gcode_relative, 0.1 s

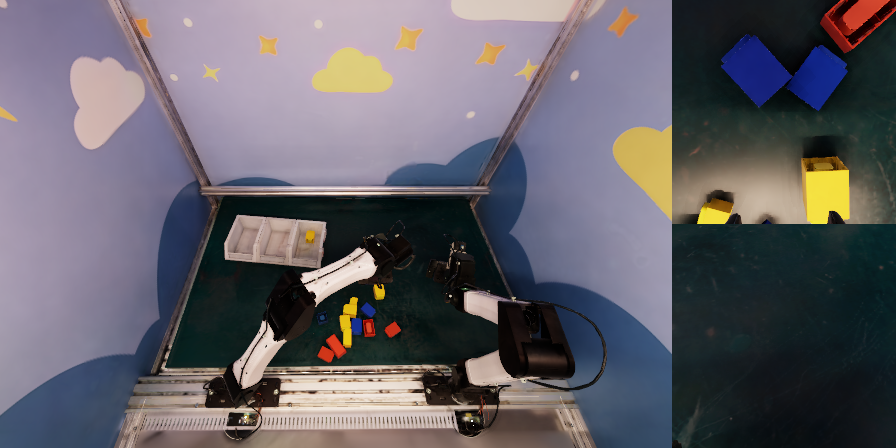R 369 -350 63, 76 -20 -62, -27 -96 -2, 97. L 312 -72 104, 34 0 -94, 4 -100 2, 40. Camera -113 48 908, 63 -1 -78, -1 -100 0

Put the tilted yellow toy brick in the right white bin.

T2 G91 G1 X-4.4 Y-5.4 Z-1.2 A0.0 B0.0 C0.3 S39.2
